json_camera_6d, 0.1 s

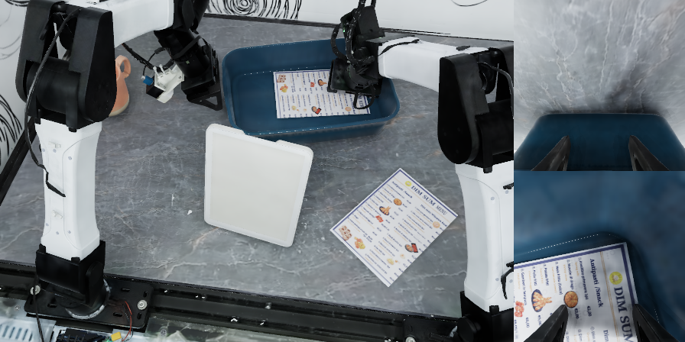R 209 -195 929, 2 -1 100, 99 14 -2, 64. L -87 -160 860, 34 48 81, -10 -84 54, 55. Camera 708, 0 -53 -85
{"right": {"position": [0.209, -0.195, 0.929], "rotation": [0.145, -0.989, -0.014, 0.989, 0.145, -0.020], "gripper": 0.064}, "left": {"position": [-0.087, -0.160, 0.860], "rotation": [-0.934, 0.268, 0.238, -0.104, -0.838, 0.536], "gripper": 0.055}}

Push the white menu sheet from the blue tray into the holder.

{"right": {"position": [0.208, -0.204, 0.931], "rotation": [0.167, -0.985, -0.050, 0.986, 0.168, -0.013], "gripper": 0.064}, "left": {"position": [-0.087, -0.160, 0.860], "rotation": [-0.934, 0.267, 0.238, -0.103, -0.838, 0.535], "gripper": 0.055}}
